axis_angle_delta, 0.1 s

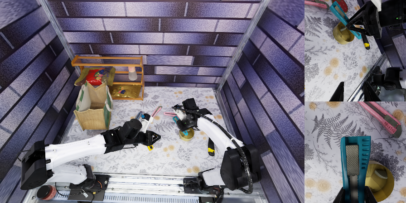R 296 -202 121, 30 18 -94, 52 -85 0, 26. L 186 -53 192, 30 -80 -52, -45 -60 66, 28. Camera -115 -42 849, 63 3 -77, 3 -100 0

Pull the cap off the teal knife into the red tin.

right position: -0.1 6.2 -1.8; rotation: -0.09 0.25 -0.96 16.2; gripper: 0.0
left position: -0.2 0.6 2.0; rotation: -0.87 0.43 0.24 6.0; gripper: 2.8
